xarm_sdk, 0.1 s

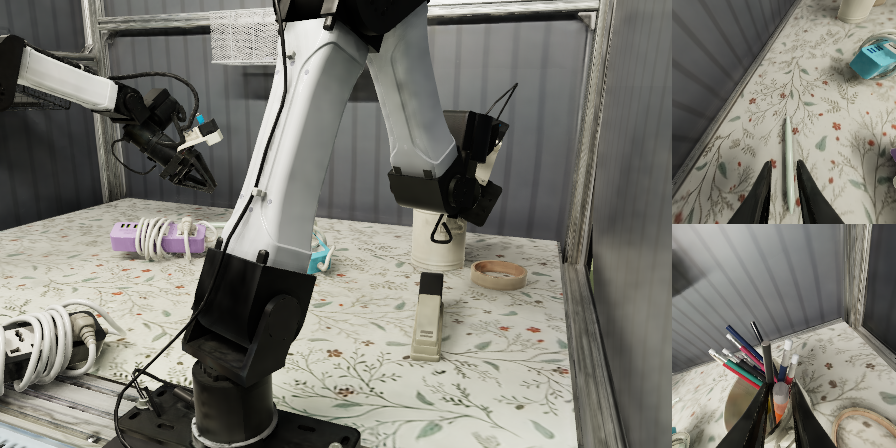R 515 -414 132, 98 8 -21, -1 -92 -39, 20. L 576 121 96, 36 -66 -66, -92 -39 -10, 25. Camera -300 -512 298, 90 35 -26, 36 -93 0
right.set_servo_cartesian([515.1, -413.7, 132.0, -118.0, -64.0, -60.1])
right.set_gripper_position(178)
left.set_servo_cartesian([575.6, 121.3, 96.3, -171.0, -48.2, -73.8])
left.set_gripper_position(224)

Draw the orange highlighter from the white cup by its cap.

right.set_servo_cartesian([515.0, -414.5, 134.5, -116.8, -64.3, -61.1])
left.set_gripper_position(230)
